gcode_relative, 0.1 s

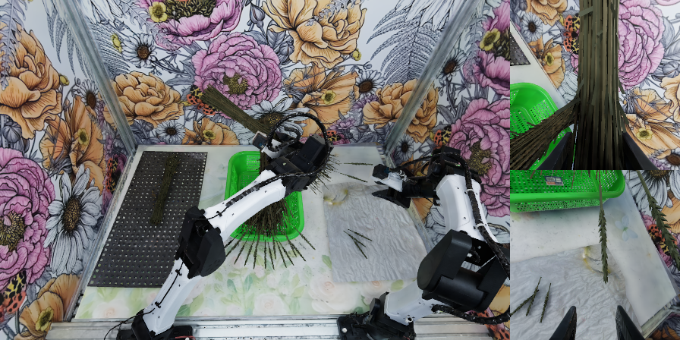R 338 -359 215, 53 45 -72, 84 -40 36, 37. L 456 -46 312, 93 30 -20, 34 -55 76, 46. Camera -134 60 865, 65 -5 -76, -6 -100 2

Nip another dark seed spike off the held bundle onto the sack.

T1 G91 G1 X5.2 Y12.1 Z0.6 A-0.3 B0.1 C0.6 S37.9
T2 G91 G1 X0.0 Y0.0 Z0.0 A0.0 B0.0 C0.0 S3.6
